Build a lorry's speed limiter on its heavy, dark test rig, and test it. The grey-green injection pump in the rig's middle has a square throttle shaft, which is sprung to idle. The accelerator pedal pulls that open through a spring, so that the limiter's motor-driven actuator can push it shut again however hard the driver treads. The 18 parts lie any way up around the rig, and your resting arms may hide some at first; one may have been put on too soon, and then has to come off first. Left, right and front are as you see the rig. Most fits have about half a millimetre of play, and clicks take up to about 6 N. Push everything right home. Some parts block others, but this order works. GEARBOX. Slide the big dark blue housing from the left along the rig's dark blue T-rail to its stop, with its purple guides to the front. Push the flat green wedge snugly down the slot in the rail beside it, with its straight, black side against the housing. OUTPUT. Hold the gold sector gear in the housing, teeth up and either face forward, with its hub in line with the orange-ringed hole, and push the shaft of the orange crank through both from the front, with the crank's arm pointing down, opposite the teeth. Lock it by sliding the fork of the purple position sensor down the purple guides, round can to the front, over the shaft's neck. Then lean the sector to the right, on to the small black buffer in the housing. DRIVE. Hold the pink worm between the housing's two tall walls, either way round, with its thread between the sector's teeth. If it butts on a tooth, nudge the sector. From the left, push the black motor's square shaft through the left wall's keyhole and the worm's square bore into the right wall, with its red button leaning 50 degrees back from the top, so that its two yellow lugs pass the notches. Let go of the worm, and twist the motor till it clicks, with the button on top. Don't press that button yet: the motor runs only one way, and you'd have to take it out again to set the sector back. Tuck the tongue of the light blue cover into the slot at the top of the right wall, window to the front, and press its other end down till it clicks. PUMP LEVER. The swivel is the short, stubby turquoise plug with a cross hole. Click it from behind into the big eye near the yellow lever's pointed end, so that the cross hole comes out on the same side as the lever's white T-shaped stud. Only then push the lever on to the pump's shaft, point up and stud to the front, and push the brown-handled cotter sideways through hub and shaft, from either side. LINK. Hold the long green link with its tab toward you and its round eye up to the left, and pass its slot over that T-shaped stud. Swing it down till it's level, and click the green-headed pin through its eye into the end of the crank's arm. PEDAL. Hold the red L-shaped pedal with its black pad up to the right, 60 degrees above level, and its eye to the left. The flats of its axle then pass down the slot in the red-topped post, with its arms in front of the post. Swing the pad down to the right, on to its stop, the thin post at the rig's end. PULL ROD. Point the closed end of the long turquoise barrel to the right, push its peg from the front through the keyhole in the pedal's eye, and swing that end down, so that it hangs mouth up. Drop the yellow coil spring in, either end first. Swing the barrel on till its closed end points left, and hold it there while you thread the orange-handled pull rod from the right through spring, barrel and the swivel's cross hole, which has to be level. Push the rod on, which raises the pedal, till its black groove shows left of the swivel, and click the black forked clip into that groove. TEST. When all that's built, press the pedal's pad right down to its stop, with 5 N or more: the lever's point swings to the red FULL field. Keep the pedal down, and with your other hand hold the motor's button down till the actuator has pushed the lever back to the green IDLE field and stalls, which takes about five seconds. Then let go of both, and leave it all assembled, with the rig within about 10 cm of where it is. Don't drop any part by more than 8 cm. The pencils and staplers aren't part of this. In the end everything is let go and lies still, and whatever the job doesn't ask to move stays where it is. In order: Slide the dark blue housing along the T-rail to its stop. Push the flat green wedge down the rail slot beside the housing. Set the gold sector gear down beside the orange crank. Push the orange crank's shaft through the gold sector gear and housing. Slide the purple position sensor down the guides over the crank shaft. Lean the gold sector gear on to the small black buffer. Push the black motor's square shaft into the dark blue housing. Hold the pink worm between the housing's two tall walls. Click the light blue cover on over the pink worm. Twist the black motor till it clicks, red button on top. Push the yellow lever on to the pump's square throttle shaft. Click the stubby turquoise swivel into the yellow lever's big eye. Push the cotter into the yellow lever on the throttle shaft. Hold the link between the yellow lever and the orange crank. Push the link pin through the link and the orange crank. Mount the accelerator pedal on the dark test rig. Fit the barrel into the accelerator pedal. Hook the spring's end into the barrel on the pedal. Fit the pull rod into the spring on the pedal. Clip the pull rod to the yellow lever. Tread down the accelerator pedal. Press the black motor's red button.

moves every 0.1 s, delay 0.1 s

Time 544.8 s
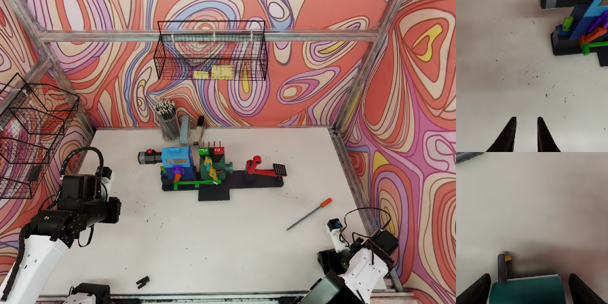C550 R584714319490591539598501522082 L415675344503579561600501494022

R498508494497499498500
R498507495
R499503497
hold
